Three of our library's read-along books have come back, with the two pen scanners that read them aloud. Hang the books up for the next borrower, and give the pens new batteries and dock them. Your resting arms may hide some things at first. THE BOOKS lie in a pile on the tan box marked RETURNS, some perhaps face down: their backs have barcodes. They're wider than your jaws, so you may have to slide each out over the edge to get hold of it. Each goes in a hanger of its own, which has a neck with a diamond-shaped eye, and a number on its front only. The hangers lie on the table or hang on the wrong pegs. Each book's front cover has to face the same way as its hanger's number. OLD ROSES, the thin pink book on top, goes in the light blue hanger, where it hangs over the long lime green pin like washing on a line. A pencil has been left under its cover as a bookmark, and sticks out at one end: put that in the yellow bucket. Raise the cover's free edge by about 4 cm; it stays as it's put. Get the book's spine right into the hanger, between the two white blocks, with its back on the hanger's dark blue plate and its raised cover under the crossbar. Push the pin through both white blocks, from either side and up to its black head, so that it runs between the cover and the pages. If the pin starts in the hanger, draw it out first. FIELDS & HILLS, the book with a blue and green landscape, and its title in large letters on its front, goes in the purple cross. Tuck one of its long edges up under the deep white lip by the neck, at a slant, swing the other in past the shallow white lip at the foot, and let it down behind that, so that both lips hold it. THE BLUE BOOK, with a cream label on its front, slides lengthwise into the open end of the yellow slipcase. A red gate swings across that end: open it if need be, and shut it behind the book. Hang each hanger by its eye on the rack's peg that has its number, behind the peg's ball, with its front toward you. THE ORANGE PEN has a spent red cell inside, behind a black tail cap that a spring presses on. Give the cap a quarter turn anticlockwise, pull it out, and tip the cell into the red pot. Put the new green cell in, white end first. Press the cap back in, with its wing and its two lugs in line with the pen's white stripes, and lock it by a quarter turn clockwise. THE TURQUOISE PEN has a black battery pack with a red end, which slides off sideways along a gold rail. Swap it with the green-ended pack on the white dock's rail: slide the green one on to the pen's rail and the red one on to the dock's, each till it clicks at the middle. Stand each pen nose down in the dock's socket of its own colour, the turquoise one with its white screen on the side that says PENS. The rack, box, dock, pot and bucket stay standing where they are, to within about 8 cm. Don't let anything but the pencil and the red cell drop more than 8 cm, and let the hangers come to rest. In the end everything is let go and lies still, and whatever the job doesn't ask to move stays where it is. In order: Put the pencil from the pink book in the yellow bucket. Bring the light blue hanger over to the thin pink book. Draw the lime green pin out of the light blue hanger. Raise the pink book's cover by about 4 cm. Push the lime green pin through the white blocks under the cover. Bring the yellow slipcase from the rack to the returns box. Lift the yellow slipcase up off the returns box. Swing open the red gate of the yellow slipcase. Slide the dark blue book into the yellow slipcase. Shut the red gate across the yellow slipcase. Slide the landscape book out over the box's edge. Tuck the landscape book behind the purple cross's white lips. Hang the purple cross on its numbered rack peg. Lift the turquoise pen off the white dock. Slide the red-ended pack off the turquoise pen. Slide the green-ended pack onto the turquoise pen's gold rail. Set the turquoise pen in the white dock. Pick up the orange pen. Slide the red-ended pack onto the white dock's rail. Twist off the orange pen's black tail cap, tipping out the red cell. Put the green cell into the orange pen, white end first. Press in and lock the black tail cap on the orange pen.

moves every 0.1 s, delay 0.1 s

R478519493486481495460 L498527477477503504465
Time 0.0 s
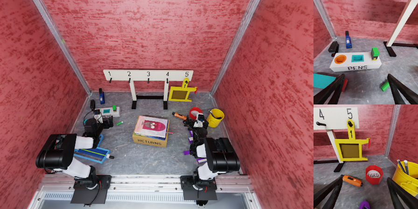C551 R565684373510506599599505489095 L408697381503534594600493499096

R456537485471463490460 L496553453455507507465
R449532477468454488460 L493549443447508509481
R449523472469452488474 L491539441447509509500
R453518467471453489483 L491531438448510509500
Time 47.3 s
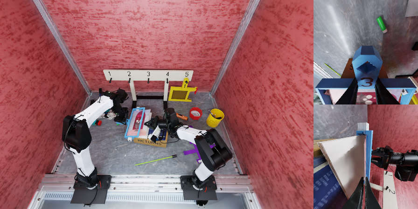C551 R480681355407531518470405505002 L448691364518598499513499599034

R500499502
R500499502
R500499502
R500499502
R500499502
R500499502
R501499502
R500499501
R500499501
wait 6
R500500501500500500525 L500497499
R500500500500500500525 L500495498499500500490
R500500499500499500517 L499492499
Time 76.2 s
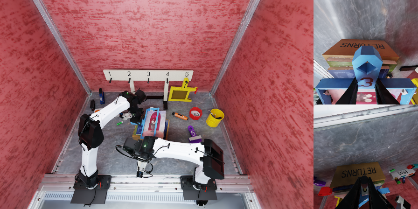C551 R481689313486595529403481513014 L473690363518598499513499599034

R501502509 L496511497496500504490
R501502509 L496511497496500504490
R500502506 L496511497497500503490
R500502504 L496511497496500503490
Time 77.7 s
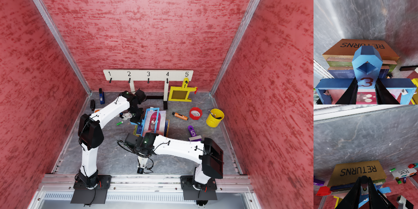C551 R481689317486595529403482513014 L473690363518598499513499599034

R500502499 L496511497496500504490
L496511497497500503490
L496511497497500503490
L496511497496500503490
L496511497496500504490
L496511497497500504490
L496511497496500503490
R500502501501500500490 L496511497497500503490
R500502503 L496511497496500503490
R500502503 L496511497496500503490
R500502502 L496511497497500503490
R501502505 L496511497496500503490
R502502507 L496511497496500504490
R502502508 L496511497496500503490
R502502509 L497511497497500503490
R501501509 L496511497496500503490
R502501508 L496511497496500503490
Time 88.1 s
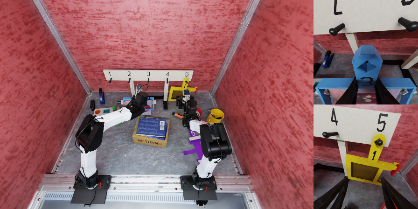C551 R548669409494510599599492507069 L470672410488534593599512509034

R517488526509508515500 L547443515525511487490
R510489531507505509500 L525455515520505488490
R505488535507503505500 L507467515515500490490
R504489535506502503500 L500475517513498491490
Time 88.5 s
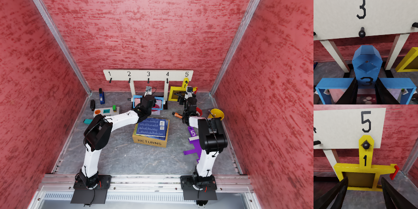C551 R552668418500505600600504500069 L486671411502525597600508496034

R505493534504502503500 L498472515512498492490
R506496534503502503500 L498465513513498491490
R505498523502501503500 L498459511513499491490
R504500513502501502500 L499459510513499491490
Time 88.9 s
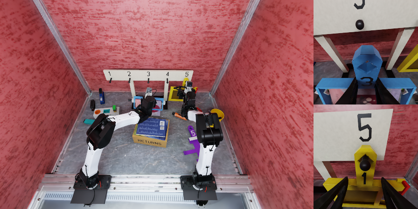C551 R552666428501502600600504499069 L486675413501525597600508497034

R503502505 L498460509512499492490
R502501504 L498461509512499492490
R502500504502501502500 L498463509511499492490
R502500504502501502500 L500466507510499492490
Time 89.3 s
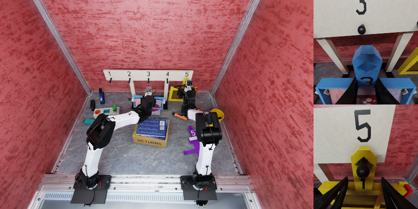C551 R552666430501502600600505499069 L485673414501522598600507497034

R502499503502501502500 L502470504508500493490
R502496502503501502500 L503478502506500495490
R502494501503500501500 L501487500503500497490
R502493500503500501500 L500493499
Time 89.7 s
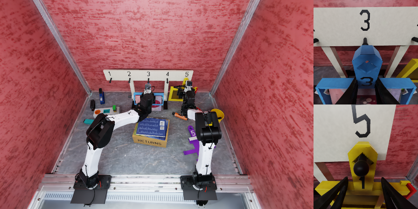C551 R552668430501503600600506499069 L486666415502515599600502498034

R501495500 L500496498
R500498500 L500496498
R499499500 L500496498
R499500500 L500496498
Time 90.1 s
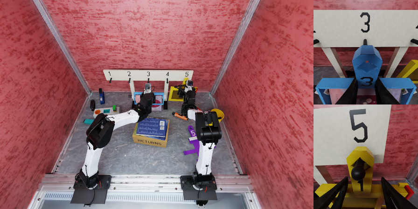C551 R553666431502500600600507498069 L486666416502514599600501498034

L500496498
L499496499
L499497499
L499498499
hold
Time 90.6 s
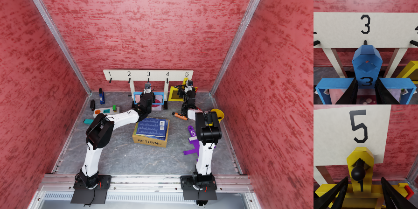C551 R553666431502500600600507498069 L486665415502514599600501498034

hold
L499503500
L500502500
hold
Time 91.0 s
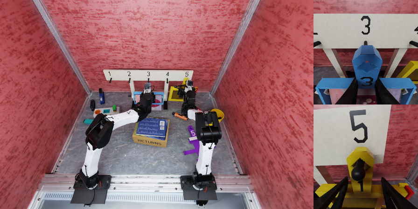C551 R553666431502500600600507498069 L485665415502514599600501498034

hold
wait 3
L499501505
L498503509501499500490
L500504512501498499490
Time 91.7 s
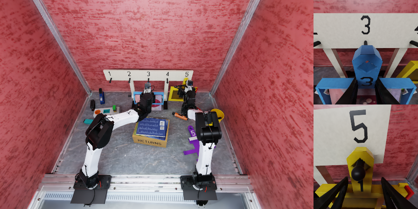C551 R553666431502500600600507498069 L486664415502514599600501498034

L500508513
L499515514
L499524514498498502490
L500531514497498503490
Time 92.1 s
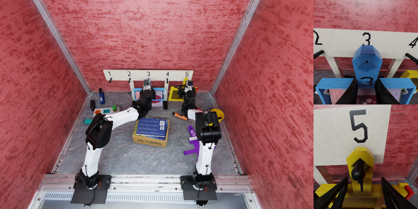C551 R553666431502500600600507498069 L486657418501509600600497499034

L501532514497499503490
L501528513497499503490
L501525510498499502490
L501523508498500502490
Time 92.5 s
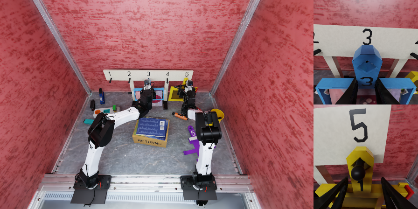C551 R553666431502501600600507498069 L486659420500509600600497500034

L501524507497500503490
L501525507497500503490
L501525506497500503490
L501523505497500503490
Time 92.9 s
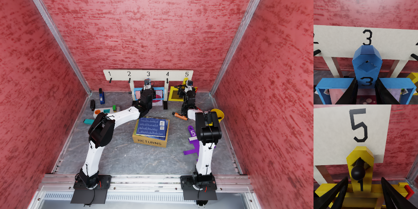C551 R553666431502501600600507498069 L486659420500509600600497501034

L500522505497500503490
L499518504497500503490
L499514503497500502490
L498510503
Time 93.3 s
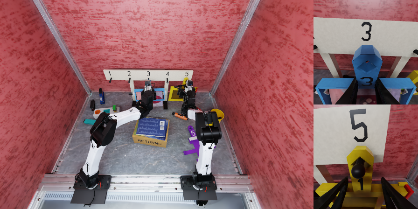C551 R553666431502501600600507498069 L486663421499510600600497501034

L498506502
hold
L501498498
L501498498
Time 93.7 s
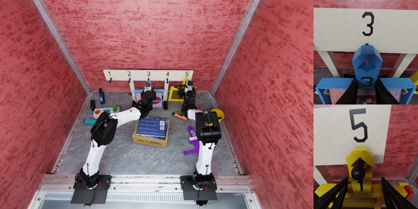C551 R553666431502501600600507498069 L485666422498512599600499502034

L501498498
L501498498
L501498499
L501498499
L501498499
L501498498
L500498499
L500498499
L500498499
L500498499
L500498499
L501502501
L503506504499501501490
L503507509497502501490
L503508513495503502490
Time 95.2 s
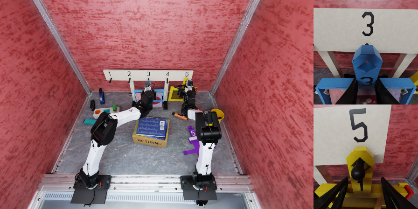C551 R553666431502501600600507498069 L485665422498513599600500502034

L503508516495504501490
L502509516497503500490
L503508515
L504508512
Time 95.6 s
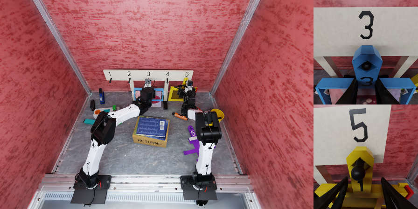C551 R553666431502501600600507498069 L485665426501518598600502499034

L503507512
L502506513
L501504514
L500505512
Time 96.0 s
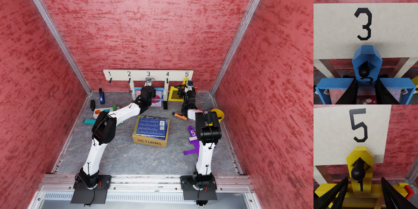C551 R553666431502501600600507498069 L486665428503519598600502497034

L500506509
L501506506
L501506506502499498490
L502506506502499498490
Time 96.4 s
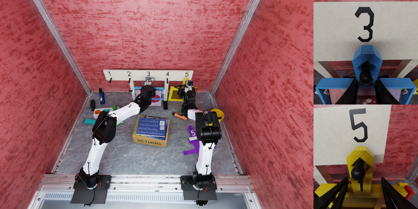C551 R553666431502501600600507498069 L486665429503519598600502497034

L501505506502499498490
L501504505502499498490
L500503504
L500503503
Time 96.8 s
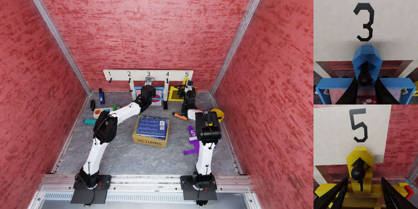C551 R553666431502501600600507498069 L486665430502518598600501498034

L500503501
L500503500
L500503500
L500503500
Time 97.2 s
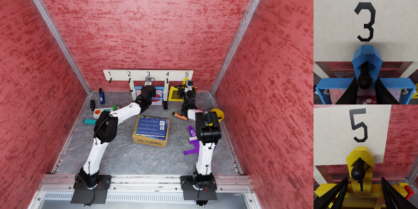C551 R553666431502501600600507498069 L486665430502517599600500498034

L500503500
L500503500
L500503500
L500502499
L500502500
L500503500
L500502500
L500502500
L500502500
L500502500
L500502500
L500502500
L500501500500500500522
L500501500500500500522
L501501500500500500520
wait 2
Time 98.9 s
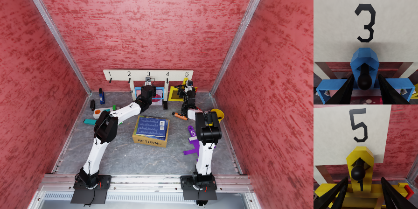C551 R553666431502501600600507498069 L486665430502517599600500498054

hold
L498498483500499500500
L497493467501498499500
L494499449496497498500
L495493438493497496500
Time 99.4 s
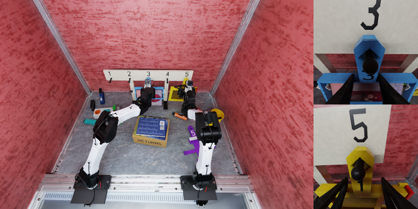C551 R553666431502501600600507498069 L484669427500519598600501500054

L488504439481493488500
L477515446470488481500
L467520453464483476500
L462525454461480475500
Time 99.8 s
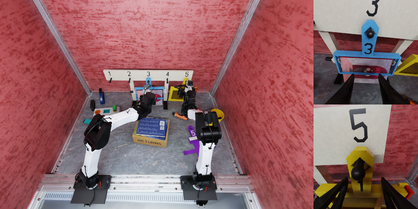C551 R553666431502501600600507498069 L484672410500535594599489504054

L464523452460479474500
L465521448460478475500
L468517446460477475500
L469513443460476476500
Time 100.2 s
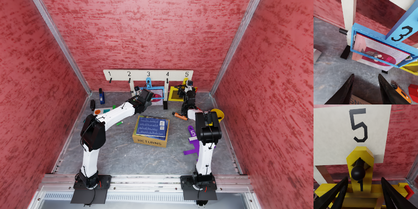C551 R553666431502501600600507498069 L476679402497566575591471530054

L472510443460475477460
L474511442459475479460
L477513445459475480474
L479517448459476482494
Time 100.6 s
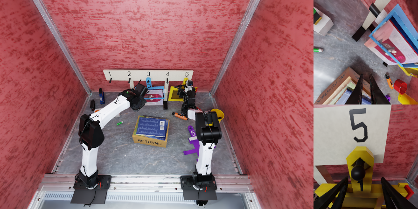C551 R553666431502501600600507498069 L469679392503587550572464559015

L483526456464479487500
L487530463470483491500
L494532467479489496500
L499531471486495500500
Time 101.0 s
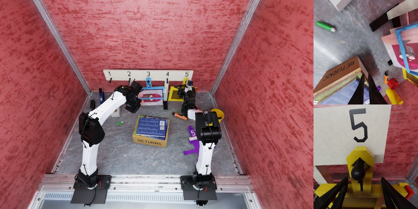C551 R553666431502501600600507498069 L465685385510596526553473580010

L499524476490497502500
L498511484494498501500
L499502488496499501500
L498502487496500501500
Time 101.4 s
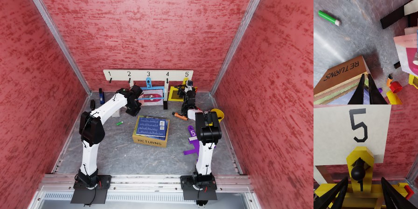C551 R553666431502501600600507498069 L465691382510597520549478584010

L497503485495500502500
L497503485495500502500
L496501486496500502500
L497499489497500501500
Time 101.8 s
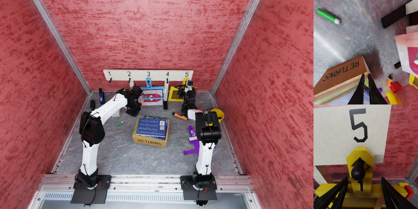C551 R553666431502501600600507498069 L465692381510598519549479585010

L497497492
L498494496
L499493498
L500494500
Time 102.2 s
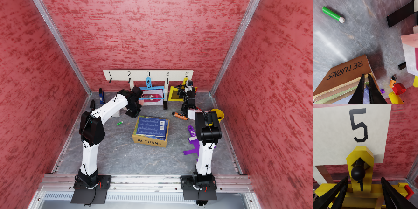C551 R553666431502501600600507498069 L464693379509598516549482585010

L500496500
hold
hold
hold
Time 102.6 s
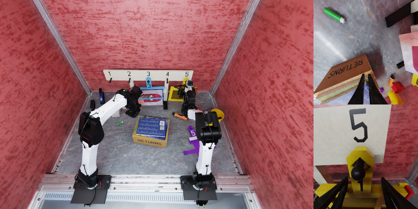C551 R553666431502501600600507498069 L464692379509598517549481585010

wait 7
R498500500
R496501499500499501500
R496501499
R497501499
R498501499500499501460
R498501499500499501460
R499501500500500501460
R500501500500500500466
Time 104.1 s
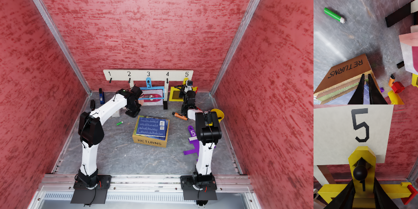C551 R553666431500501600600507500034 L464692379509598517549481585010

R501501500500500500466
R501501500500501500466
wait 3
R501498500
R501496500
R501496500
R501496500
R501496500
R501496500
R501496500
R501496500
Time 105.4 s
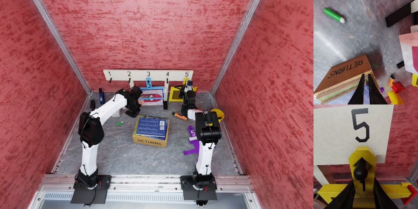C551 R552666431501501600600507499034 L464692379509598517549481585010

R502496500
R501496500
R501496500
R500496499
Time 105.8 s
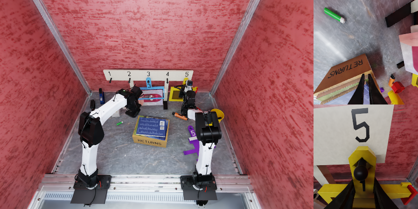C551 R552666431501501600600507499034 L464692379509598517549481585010

R501496499
R500496500
R500497500
R500496500
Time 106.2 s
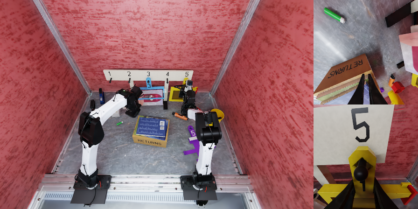C551 R552666431501502600600507499034 L464692379509598517549481585010

R500497500
R500497500
R500497500
R500497500
R500497500
R499497500
R500497500
R500497500
R500497500
R499497500
R500497500
R501492497504500498490 L507500496500502501500
R502487495507500497490 L515500491500505500500
R501487490510500496490 L521500487500507500500
R500489486510500496490 L523500486500507500500
R500493482511500497490 L522500486500507500500
R499492480512500498490 L522500485500507500500
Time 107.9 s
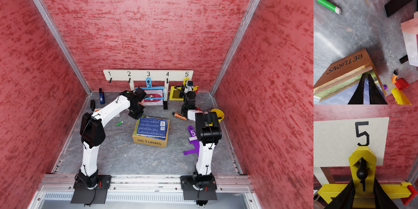C551 R553664429501495600600505499034 L470691375510598516555481582010

R499494479512500498490 L524500483499508500500
R500493478512500498490 L527500480499509499500
R501496476511500498490 L528501478498509499500
R501499475511500499490 L526501479498508499500
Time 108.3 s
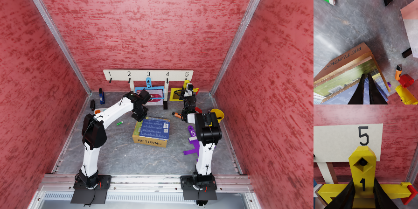C551 R553664424501487599600504499034 L477691371510598517560481577010

R500499480509500499490 L518501484498506498500
R499499487506500499490 L512501489498504498500
R499501493503500498490 L507502493497502498500
R499506495 L502496494497502499500
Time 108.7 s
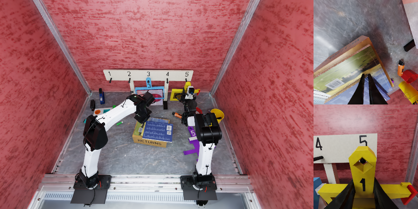C551 R553662419502478598600505499034 L481691368510598517564480574010

R498510496 L500491494496502499500
R498512497498499498490 L498488494496502500500
R498511498497499498490 L497487498
R498508499 L496490500
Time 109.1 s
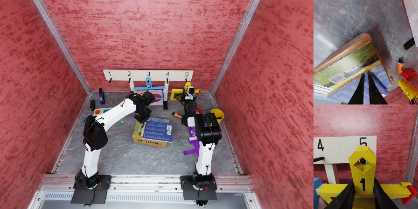C551 R554662419502477597600504499034 L481688367512598515564481574010

R498506500 L496493501499501500500
R498505500 L496495502
R498504501 L497495503
R499504501 L497494504
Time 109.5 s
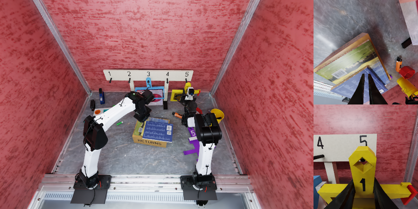C551 R554663418502478597600503498034 L481685366512598515564481574010

R499503501 L497496504
R499503501 L496502503
R500503501 L496505502
R500503501 L497504503
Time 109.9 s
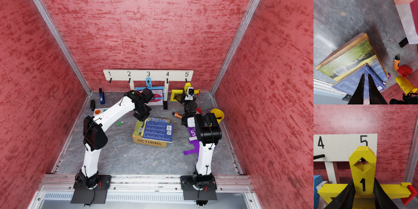C551 R553663418502478597600503499034 L481683367513598516564480574010

R500503501 L497504503
R500503501 L498504503
R500503501 L499503502
R500502500
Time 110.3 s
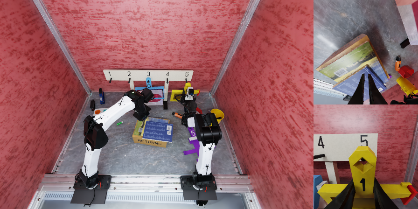C551 R553663418501478598600503499034 L481684367512598514565481574010

hold
hold
hold
hold
R491513492486496512490 L483494502504519504540
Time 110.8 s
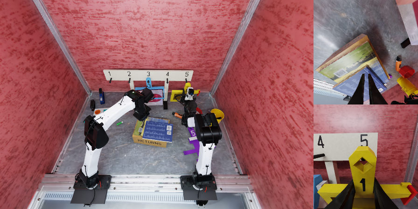C551 R553663418501479598600503499034 L481684367512598514565481573010

R482526483471491522490 L466489504507539508540
R472519480466494532490 L451484505509548510537
R466501481468500537490 L446474506511551509516
R463490489471507538490 L448468505513551508509
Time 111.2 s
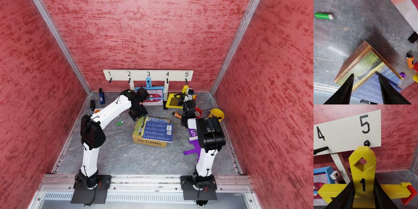C551 R547669414497502600598522503034 L471685369509599512585486551060

R466487495471513537490 L450469503513552509500
R475486495471517536490 L450475500512552510500
R484487490470519534490 L450478500512552511500
R493491479467520533490 L449479498512545511500
